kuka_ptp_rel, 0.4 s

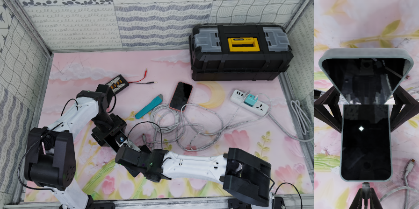R joints 71 115 77 -22 16 24, 193 138 58, 39 37 -84, 68 -73 -1, 9. L joints -13 104 69 -64 12 -53, 271 210 54, -20 -19 -96, 68 -74 0, 74. Camera -18 42 921, 44 0 -90, -3 -100 -1

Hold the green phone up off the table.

R: PTP_REL {A1 0.48, A2 0.30, A3 -0.22, A4 -2.29, A5 -1.27, A6 -0.12}
R: GRIP(0.0)
L: PTP_REL {A1 0.45, A2 -0.37, A3 0.06, A4 2.38, A5 -0.74, A6 -0.23}
L: GRIP(58.0)
